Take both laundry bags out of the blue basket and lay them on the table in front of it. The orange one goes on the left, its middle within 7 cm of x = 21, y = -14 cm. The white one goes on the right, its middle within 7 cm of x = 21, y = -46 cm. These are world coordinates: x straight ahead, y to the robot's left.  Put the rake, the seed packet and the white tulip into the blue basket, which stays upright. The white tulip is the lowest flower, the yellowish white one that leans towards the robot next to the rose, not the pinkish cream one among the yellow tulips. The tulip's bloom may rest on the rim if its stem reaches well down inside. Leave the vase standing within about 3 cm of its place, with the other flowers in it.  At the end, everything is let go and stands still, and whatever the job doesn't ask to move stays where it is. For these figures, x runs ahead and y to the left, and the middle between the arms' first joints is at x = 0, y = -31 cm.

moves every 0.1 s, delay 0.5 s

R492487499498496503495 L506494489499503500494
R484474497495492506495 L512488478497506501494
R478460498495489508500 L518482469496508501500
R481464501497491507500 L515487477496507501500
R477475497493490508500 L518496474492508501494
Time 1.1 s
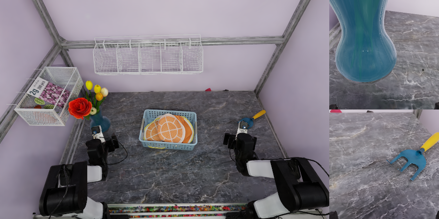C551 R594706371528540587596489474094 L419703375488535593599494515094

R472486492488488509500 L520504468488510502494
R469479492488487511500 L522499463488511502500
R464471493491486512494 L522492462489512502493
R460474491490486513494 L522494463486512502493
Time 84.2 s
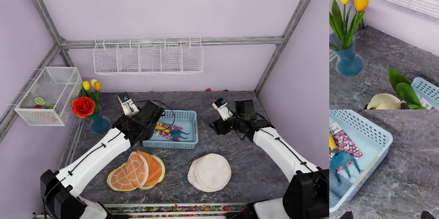C551 R560680373461570560584500554064 L458651370461543581587490548027

R505493497 L507538506504501485500
R505495497 L506541504503501487500
R504495497 L506543504504500489500
R503495497 L508537506505500490500
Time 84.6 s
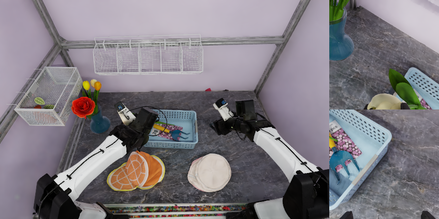C551 R561680373462570560585501553064 L458663370469549582584474548027

R503495497 L507535507505500491500
R502495497 L505532507504499493500
R502495496 L503523506503499496500
R502496497 L503521504503499497500
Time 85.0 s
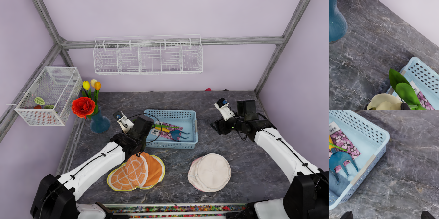C551 R562680373462570561585501552064 L459676370477552582580462547027

R502498498 L501520503
L500523501
L499523501500499500500
L499521500
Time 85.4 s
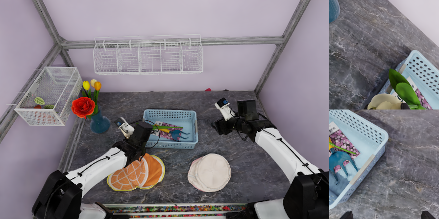C551 R562679373462570561586501552064 L461686371482551584576453545027

L499520500
L498521499499499501500
L498522499
L497520498
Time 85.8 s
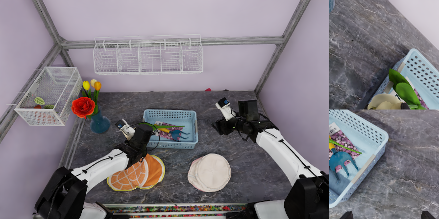C551 R562678372462570561586501552064 L462689373484548586574449543027

L497516498
L496513498
L496513497
L495514497
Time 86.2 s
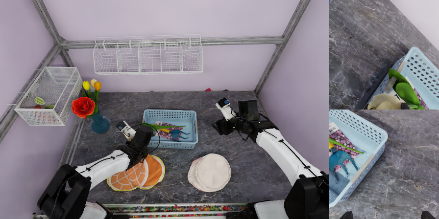C551 R563678372463570561586500551064 L463692373485548587573447542027

L495514497498499502500
L495512497498499502500
L497507498
L497505498
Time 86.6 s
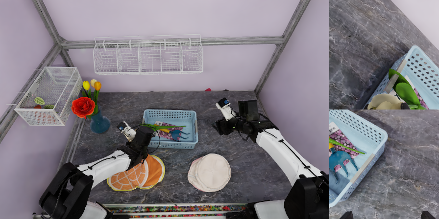C551 R563678372463570561586500551064 L463693374485547587573446542027

L497505498
L497504498
L497503498
L497503498
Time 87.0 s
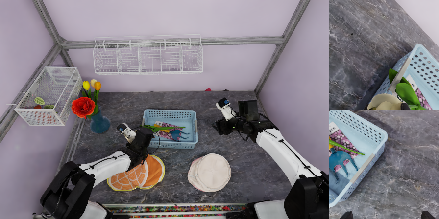C551 R563678372463570561586500551064 L463695373485548587573446543027

L497503498
L497503498
L498503498
L498503498
